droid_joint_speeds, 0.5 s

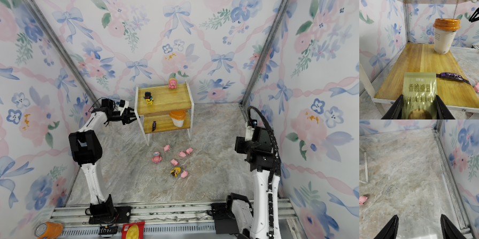R joints -17 51 62 -56 -5 -4, 249 -365 260, 69 -13 -71, -18 -98 0, 55. L joints 6 129 111 -46 81 64, 497 193 204, 16 -98 -15, -99 -16 2, 42. Camera -100 -71 892, 62 1 -78, -3 -100 -3

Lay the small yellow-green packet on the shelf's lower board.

[0.00, 0.00, 0.00, 0.00, 0.00, 0.00, 0.41, -0.08, -0.05, -0.14, 0.40, -0.04, -0.32, 0.54]
